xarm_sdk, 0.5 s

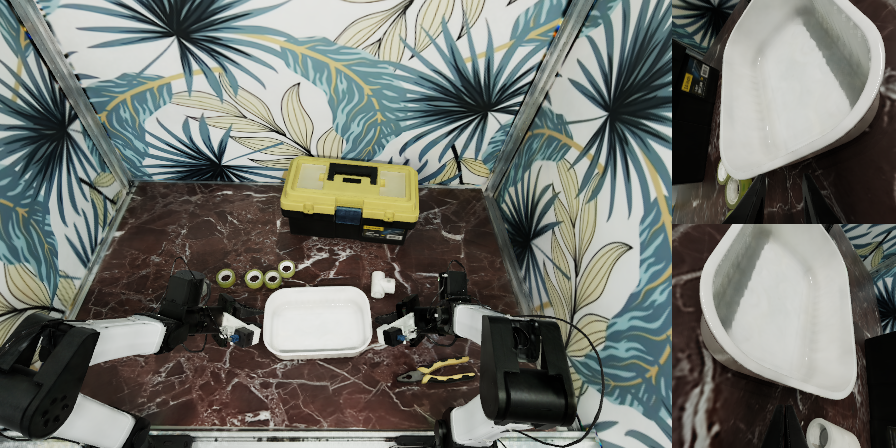R 265 -185 56, 25 81 -53, 74 20 64, 0. L 264 100 57, 27 -80 -53, -73 19 -66, 29. Camera -115 -58 883, 62 -2 -78, 0 -100 3
right.set_servo_cartesian([265.3, -185.1, 55.6, 129.6, -33.3, 138.6])
right.set_gripper_position(0)
left.set_servo_cartesian([264.0, 100.0, 56.9, -129.0, -32.2, -138.1])
left.set_gripper_position(275)

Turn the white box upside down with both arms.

right.set_servo_cartesian([266.8, -185.2, 56.7, 129.4, -33.0, 138.8])
left.set_servo_cartesian([264.6, 99.8, 57.6, -128.9, -32.2, -138.2])
left.set_gripper_position(247)
